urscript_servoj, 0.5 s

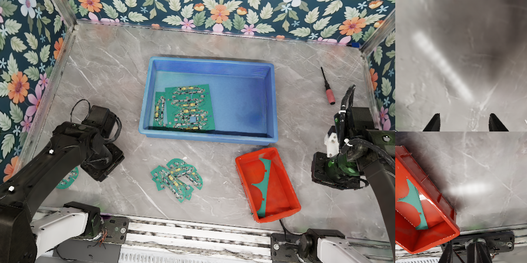R joints 3 68 62 -83 -1 13, 170 -293 154, -1 1 -100, -17 -99 0, 18. L joints -7 71 37 -57 1 -65, 168 282 42, -3 -1 -100, 84 -55 -2, 46. Camera -10 16 824, 38 2 -92, 10 -99 2
servoj([0.0588, 1.1784, 1.0739, -1.4536, -0.0215, 0.2295]) # right
rq_move(207) # right
servoj([-0.1285, 1.2444, 0.6526, -0.9905, 0.0216, -1.1308]) # left
rq_move(130) # left

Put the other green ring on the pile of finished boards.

rq_move(206) # right
servoj([0.3624, 1.2652, 0.6711, -0.9690, 0.0210, -0.6437]) # left
rq_move(126) # left
